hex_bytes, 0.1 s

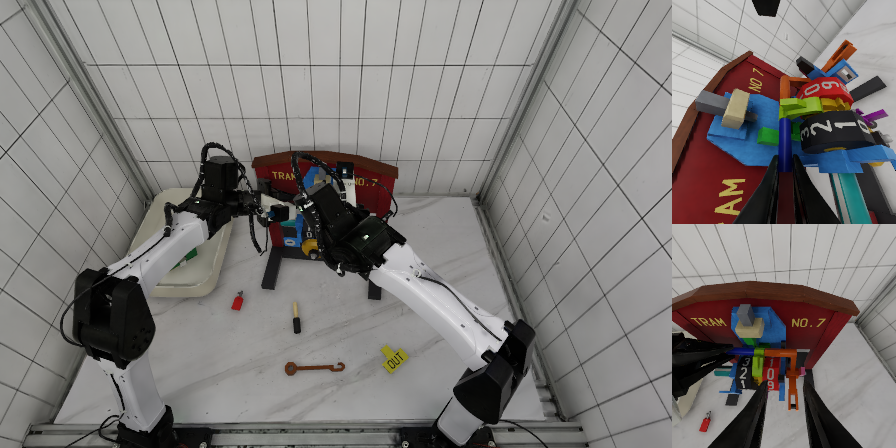R 16 542 496, 7 48 87, 100 2 -9, 35. L -91 604 580, 89 30 33, -7 83 -56, 13. Camera 880, 0 76 64, 100 0 0

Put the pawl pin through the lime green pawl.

8008008008008008009DC8007F97F6800800800FFF
